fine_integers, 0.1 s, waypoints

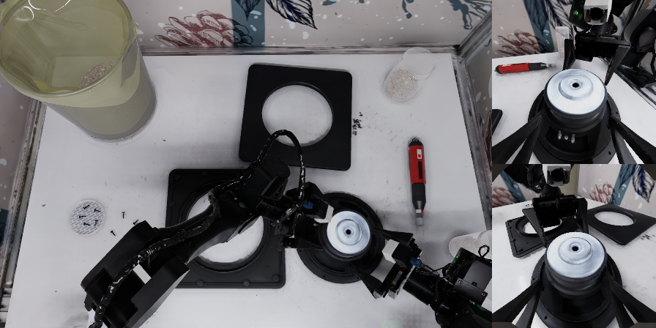R 208 -245 73, 57 73 -38, 78 -62 -2, 94. L 261 -151 74, -29 -89 -36, -96 29 3, 94. Camera 147 2 848, 31 1 -95, 0 -100 -1
20800,-24488,7263,-20444,-9717,-13593,9442,26056,-15087,7363,12251,-16209,7966,9394

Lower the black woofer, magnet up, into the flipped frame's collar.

21596,-23685,7261,-20474,-9744,-13633,9448,25860,-16088,7563,12188,-16265,8057,9405
